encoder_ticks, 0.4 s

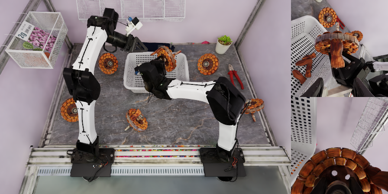R joints 53 110 74 12 68 -82, 407 -27 222, 94 -29 -15, 21 20 96, 31. L joints -13 123 133 -80 58 16, 407 64 295, -1 -87 -49, -64 -37 68, 44. Camera -189 42 872, 51 1 -86, 0 -100 -2
2653,3295,2886,2188,2823,1111,31,1901,3445,3564,1134,2712,2231,44

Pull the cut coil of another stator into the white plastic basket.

2653,3295,2886,2188,2823,1111,0,1860,3448,3503,1237,2716,2160,43
